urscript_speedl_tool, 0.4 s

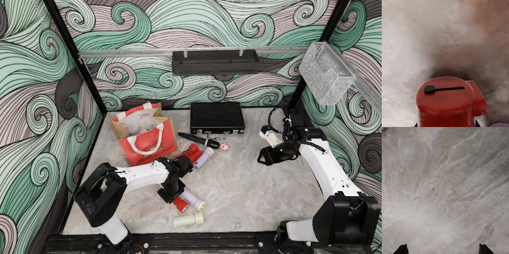R 287 711 441, -29 92 27, 91 18 37, 58. L -99 860 344, 0 100 -1, 72 1 70, 36. Camera 879, -2 75 66, 100 3 0

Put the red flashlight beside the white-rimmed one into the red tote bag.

speedl(in_tool([0.000, 0.000, 0.000, 0.00, 0.00, 0.00]), a=5) # right
rq_move(94) # right
speedl(in_tool([0.005, -0.002, -0.087, 0.01, 0.02, 0.01]), a=5) # left
rq_move(205) # left
